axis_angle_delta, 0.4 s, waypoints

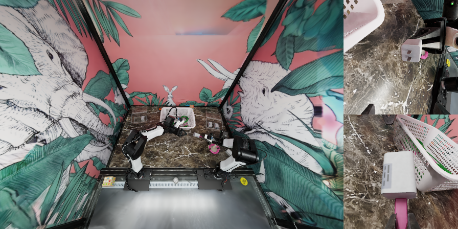R 285 -223 84, 43 86 -26, 87 -32 39, 12. L 289 -51 146, 0 -85 -53, -61 -42 67, 62. Camera -119 63 900, 63 -1 -77, 0 -100 2

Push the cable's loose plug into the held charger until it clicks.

right position: 5.6 -5.0 -3.1; rotation: -0.24 0.81 -0.53 23.8; gripper: 0.0
left position: 1.4 12.9 -1.5; rotation: 0.45 -0.48 0.75 20.1; gripper: 6.2
